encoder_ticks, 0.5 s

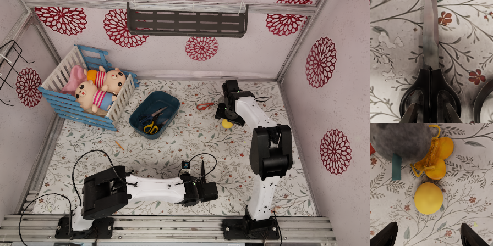R joints 9 115 90 -49 9 28, 444 -259 87, 30 -11 -95, -34 -94 0, 79. L joints -78 119 80 -50 -20 -78, 132 -53 19, 32 6 -94, -1 -100 -6, 29. Camera -107 -39 918, 53 -2 -85, 0 -100 2
2152,3362,3072,1494,2147,2363,79,1161,3400,2958,1474,1824,1164,29

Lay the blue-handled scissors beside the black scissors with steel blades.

2152,3362,3072,1494,2147,2363,79,1194,3271,2919,1489,1838,1222,30
